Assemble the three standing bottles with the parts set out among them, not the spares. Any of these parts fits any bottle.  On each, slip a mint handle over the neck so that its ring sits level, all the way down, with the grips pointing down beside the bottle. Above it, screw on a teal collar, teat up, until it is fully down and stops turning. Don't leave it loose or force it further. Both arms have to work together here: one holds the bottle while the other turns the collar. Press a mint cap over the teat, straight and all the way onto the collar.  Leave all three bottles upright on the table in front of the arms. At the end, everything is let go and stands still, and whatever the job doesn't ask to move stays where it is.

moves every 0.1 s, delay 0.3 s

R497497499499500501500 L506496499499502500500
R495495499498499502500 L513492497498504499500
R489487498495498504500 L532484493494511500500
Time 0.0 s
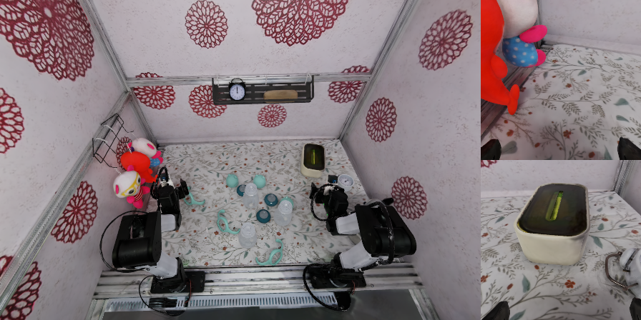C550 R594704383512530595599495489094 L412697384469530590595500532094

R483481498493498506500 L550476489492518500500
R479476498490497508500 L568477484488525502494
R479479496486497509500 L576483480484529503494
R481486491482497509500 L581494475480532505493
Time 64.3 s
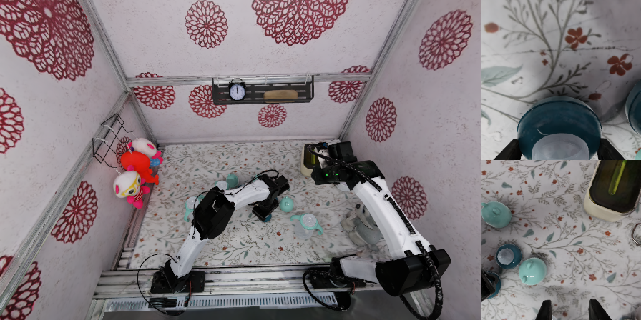C550 R572664368492582556599499516030 L522721352504600503569496572062

L493492498498499504505
L492476498498499504500
R490503497502498502500 L479457500499496505500
R480507495503496503500 L468442503502492504500
R458515488507492506511 L451433505504488503500
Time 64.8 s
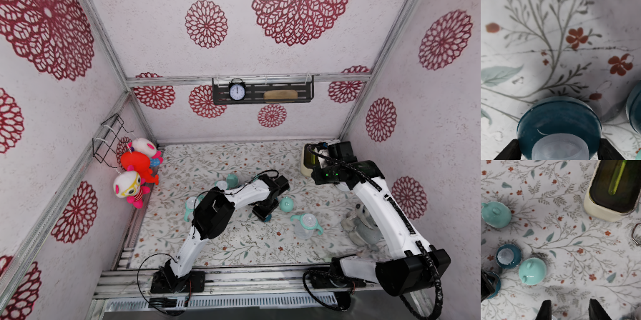C550 R572664368492582556599499516030 L521720351502600501569498572062

R440516485511490510511 L439423511506484502500
R429517483515489513518 L429424513507482500500
R427514488517490515512 L425432511505481500500
R426512492518491516518 L422444506503480500500
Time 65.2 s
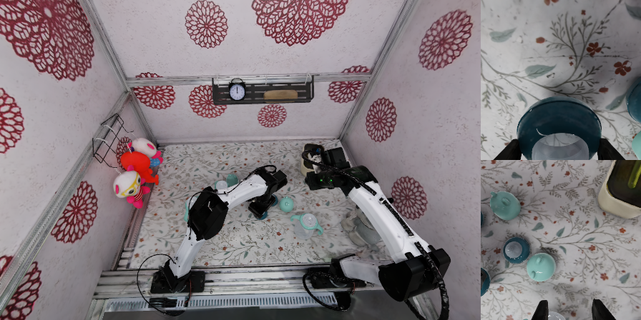C550 R561673362484582555597502526040 L512705352500600503564498577062

R425509494519492517512 L422450504502480500500
R425507495520493518517 L419462497500477500500
R425505495520493519511 L418470492499474500500
R426505496519494519516 L419485486496471500500
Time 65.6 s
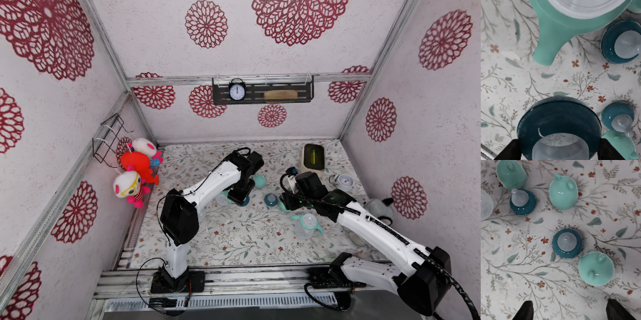C550 R534685351463573558589509545066 L487685357501600508543492590062

R427504496519494520511 L422496484494468499500
R429501495519495520514 L442502486494474499500
R430498495519495521508 L461503488495480498500
R430495495519494522506 L483498492498490498500
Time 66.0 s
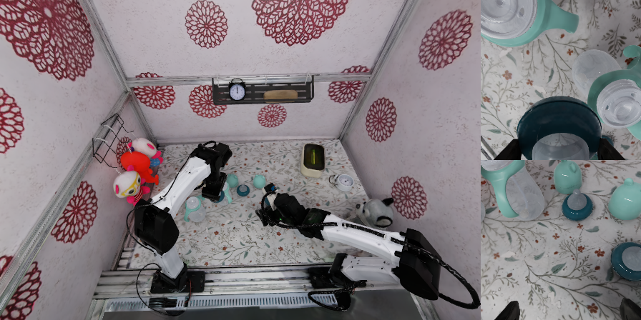C550 R514694345450563559581511557084 L464682355499600505517495598062

R430494494519494522500 L494495493500495498500
R430495495520492522500 L498492495502497498500
R428494496521491522500 L497492496502497498500
R425488505524489524500 L497492496502498498500
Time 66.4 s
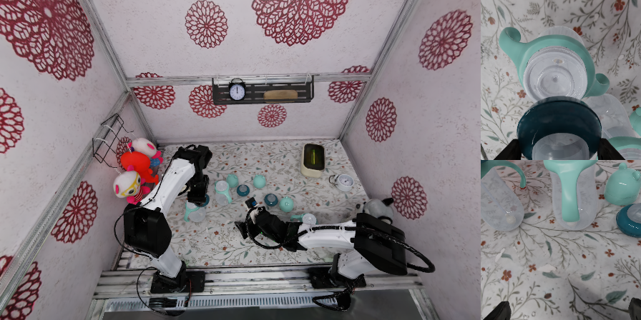C550 R493703340437549560573512567093 L454685353498600499502501600062

R424482511526487525500 L498492497502498498500
R433478519527486525500 L498493497
R442477521528485522500 L499495497
R459476520524488518500 L499499498
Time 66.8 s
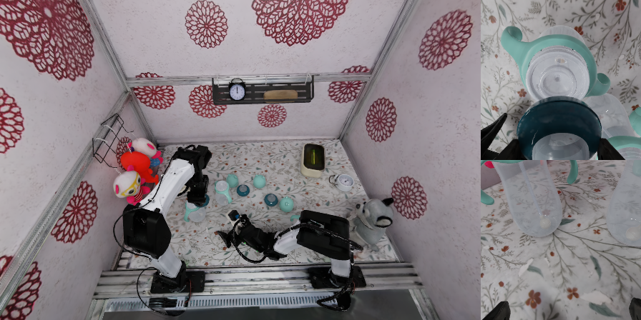C550 R470715340424530557562508578093 L454683353499600501501499600062

R473477518520491514500 L499500498
R485478508514494510500
R491482502509496507500
R495487499506498505500
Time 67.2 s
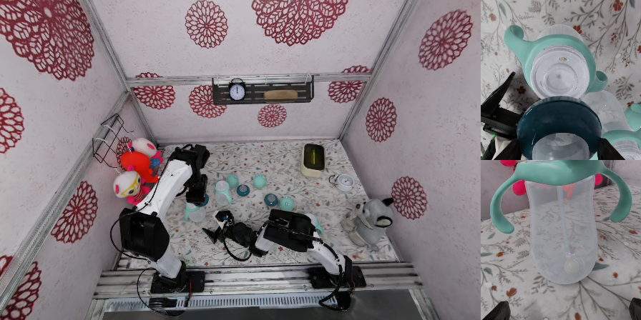C550 R458714346416510553553500585093 L454682352500600502500498600062

R496490500504499504500
R496492501503499503500
R497494501503499503500
R497495501502499503500
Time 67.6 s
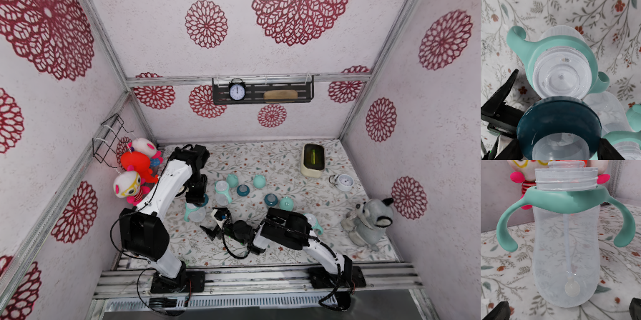C550 R457711346414504551551497586093 L454682352500600501500499600061

R499498501
hold
hold
hold
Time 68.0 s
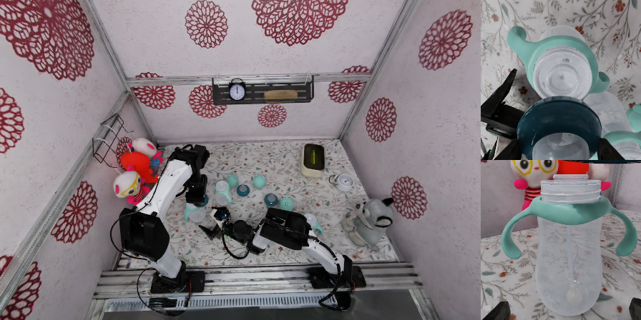C550 R456710346413501550550497587093 L454682352500600501500499600061

hold
hold
hold
hold
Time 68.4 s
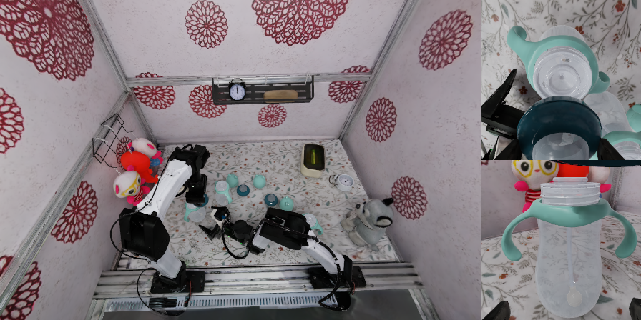C550 R456709346414500550550497586093 L454682352500600501500499600061

R492503505 L500498501
R485505511 L500494501
R474508518 L500492501
R468514521499500497500 L500489502
R473516517498500496500 L501491502
R481517510498500495500 L501494502
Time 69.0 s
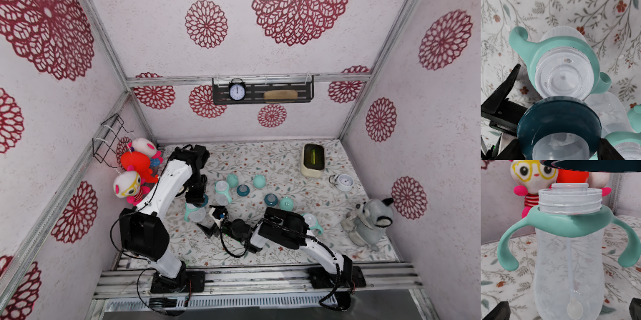C550 R451708350414497550550498586093 L454682351500600501500499600061

R492516503497500494500 L501497502
R496512501498500495500 L501498503
R499509500498500496500 L501498504
R499507499499500497500 L501498504
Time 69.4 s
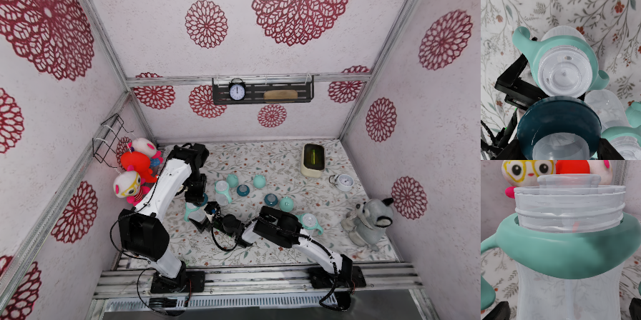C550 R444711354414498551551497586093 L453680351499600501500499600061

R499506499 L501499503
R499505499
R499504499499500498471
R499503499499500499471
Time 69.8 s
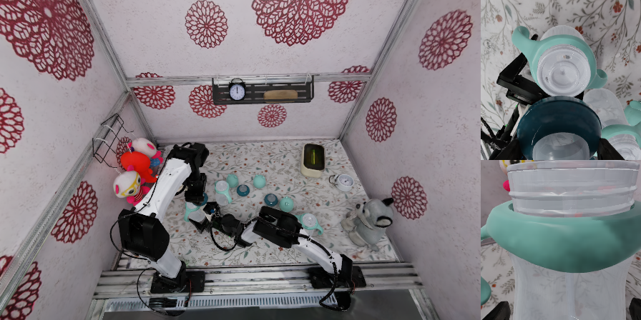C550 R443712354414499551551497586093 L454679352500600501500499600061

R500501499500500499484
R500501499500500500489
R500501499500500500489
R500501499500499500489
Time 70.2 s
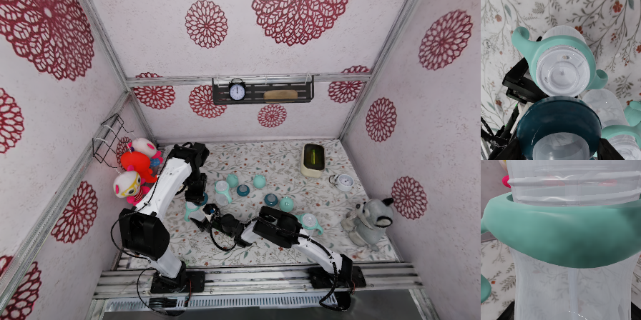C550 R443713354414501551551497586076 L454680352500600501500499600061

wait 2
L495502502502497500500
L490504503503494499500
L481508504505490499500
L474511503507488499500
L477508503507491499500
L482504505508495499500
L490506506507498499500
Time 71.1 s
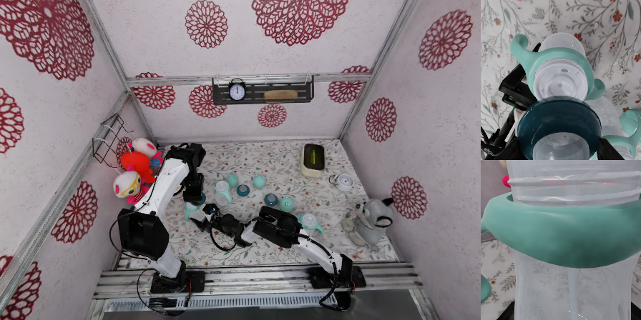C550 R443713354414500550550497586076 L448683352500600502490498599061

L495510505505500499500
L498513503504501500500
L501514502503501500500
L501514501
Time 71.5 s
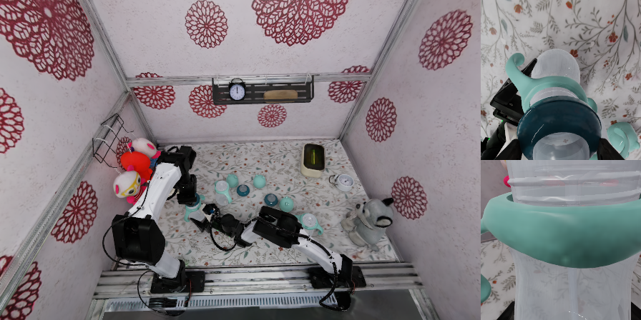C550 R443713354413500550550497587076 L444685353500600505485495599061

L501511502503501501500
L500507501503501501500
L500507501
L500507502
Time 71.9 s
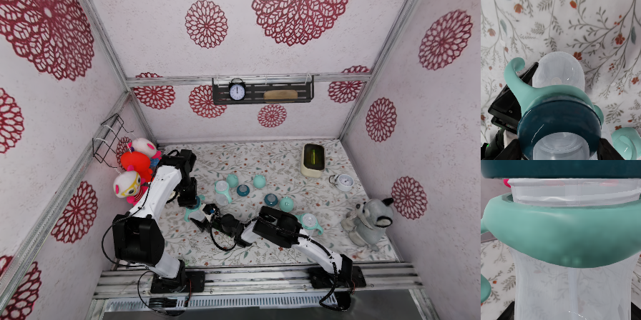C550 R443713354413500550550497587076 L444688352501600505486495599061

L500507501
L500507501
L500506502
L499506502
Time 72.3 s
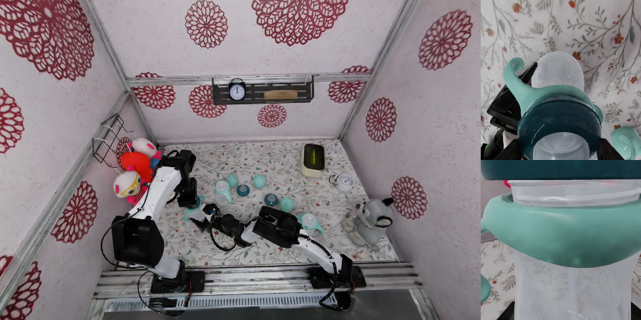C550 R443713354413500550550497587076 L444688352501600506486494599061

L498506501
L498506500
L499506500
L499506500
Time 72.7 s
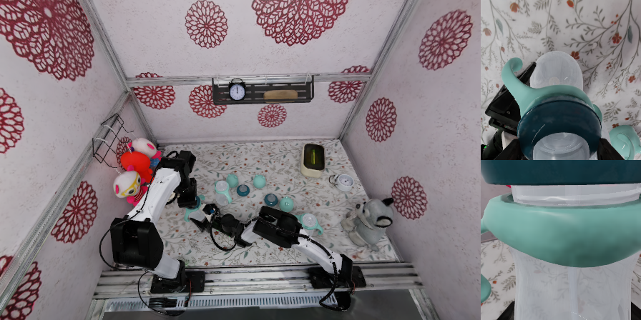C550 R443713354413500550550497587076 L444688352501600508486492599061

L499506500
L499506500
L499506500499500501516
L498506500499500501516
L499504501499500501511
hold
L500498499497500500500
L500499498495500500500
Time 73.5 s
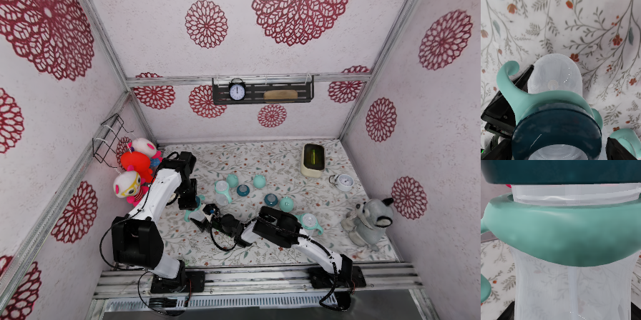C550 R443713354413500550550496587076 L444690353500600507486493599076

L499500498494500500500
L500500499494500500500
L500497499496500500500
L501496499
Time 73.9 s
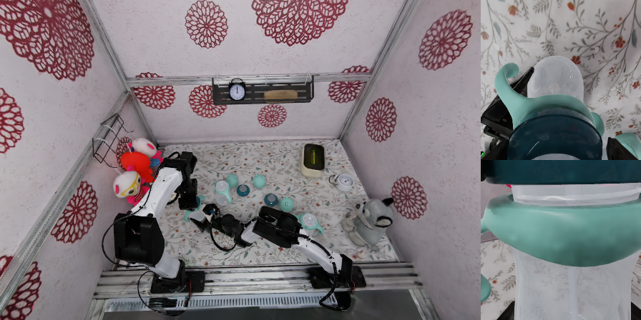C550 R443713354413500550550496587076 L444692353499600503486497599077

L501494499499501499495
L501494499500501499495
L501494500500501499495
L501494501501501499495
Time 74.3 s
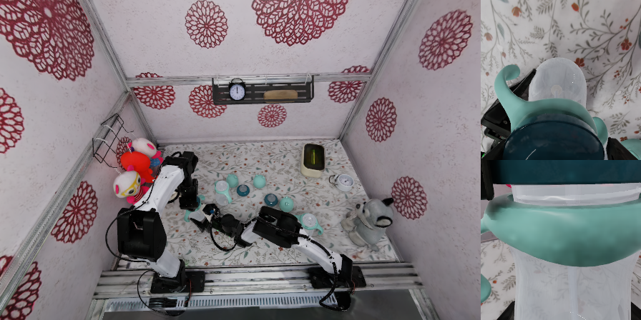C550 R443713354413500550550496587076 L444692353499600501486499599075

L501495501501500499495
L501496502501500499495
L502499502501509499495
L502501503502519499495
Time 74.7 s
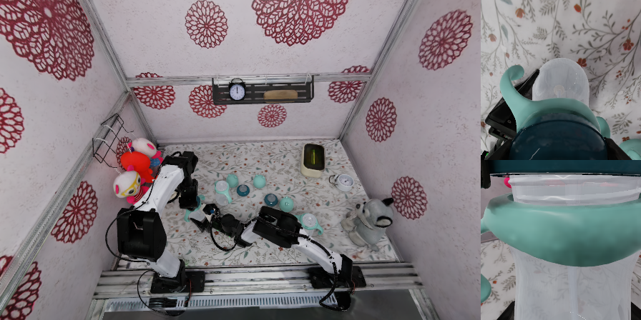C550 R443713354413500550550497587076 L444691352499600500486500599068

L501504503501538499495
L501506502501554499508
L501506502501554499500
L501506501501548499500
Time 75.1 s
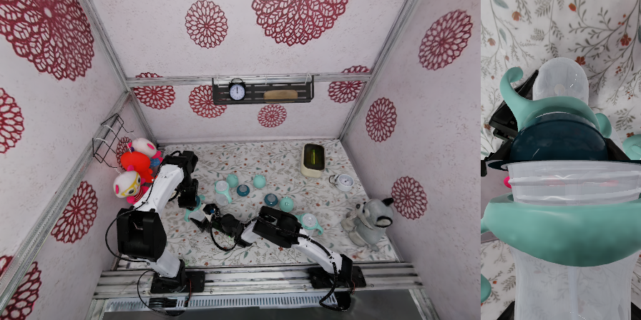C550 R443713354413500550550497587076 L444691353499600500501500600068

L501506501501532499500
L501506501501519499500
L501506501501509499500
L501506501501504499500
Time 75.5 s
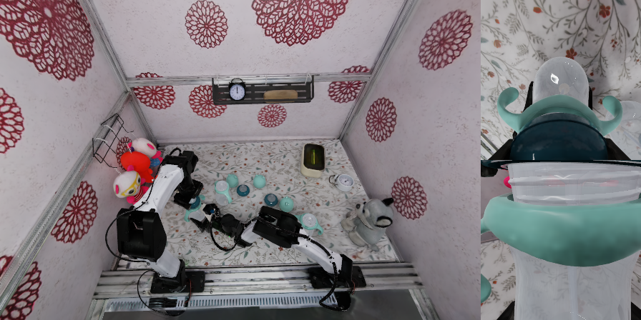C550 R443713354413500550550497587076 L443691353500600500548500588068

L501505501
L501504501
hold
hold
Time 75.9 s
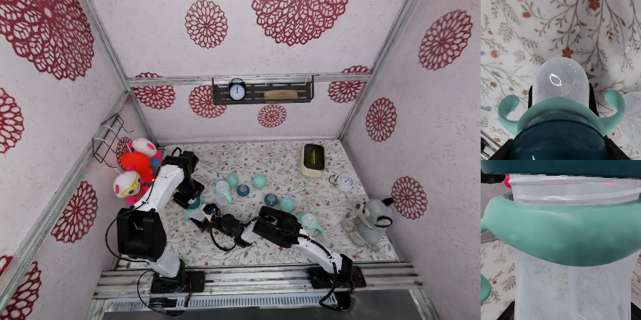C550 R443713354413500550550497587076 L443692353500600500554500584068

hold
hold
hold
hold
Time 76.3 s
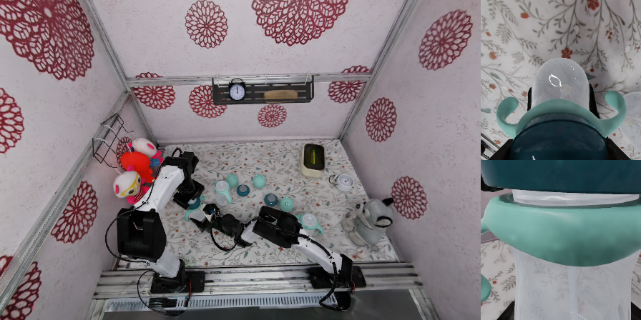C550 R443713354413500550550497587076 L443692353500600501554500584068

hold
L499500500
L499501501499507500500
L499501501499515500500
L499502501500533500500
L499503501500548501500
L499503501500560501500
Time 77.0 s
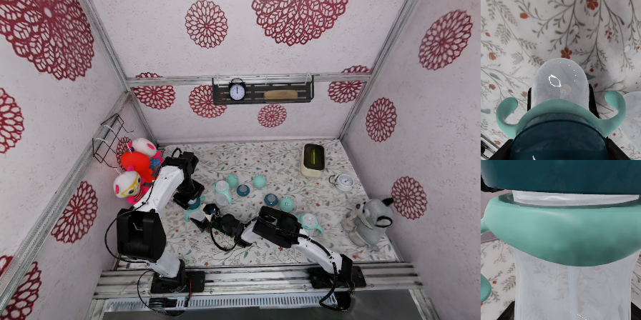C550 R443713354413500550550497587076 L443692353500600501557499582068

L499501500500566501500
L499500500499569501500
L498500500499570501500
L498500499499569502500
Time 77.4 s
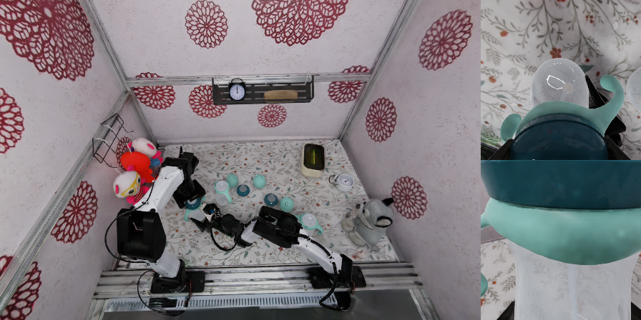C550 R443713354414500550550498586076 L444693354501600501588499547068

R498500498 L496500498499566503500
R498500498 L496500498499563503500
R498501498 L496500498499562503500
R498501498 L497500499500561503500
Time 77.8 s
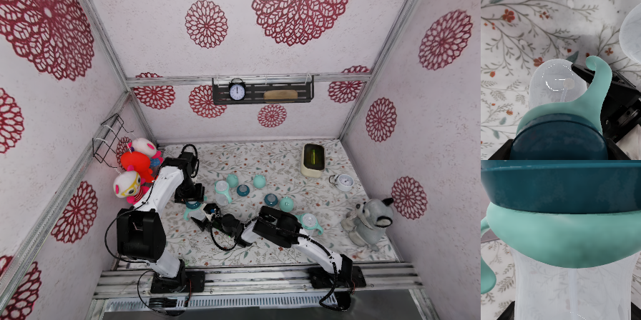C550 R444713355414500552552497586076 L445693355503600501598497483068

R498500498 L497499499500561503500
R498500498 L497499499500561503500
R498500498 L497499499500561503500
R498500498 L497499499500553503500
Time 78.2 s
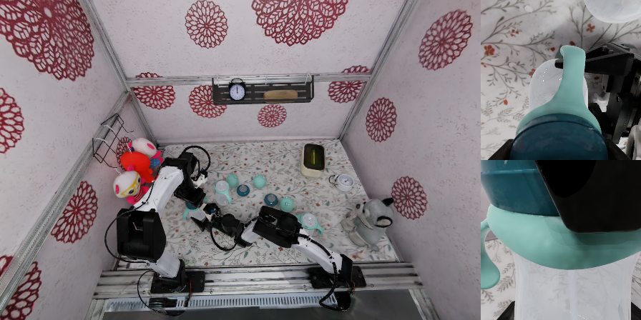C550 R444713355414500552552496586076 L445693355503600500577498437068

R499500498 L497499499500546503500
L497499499499533503500
L497499499499524503500
L497499499499519503514
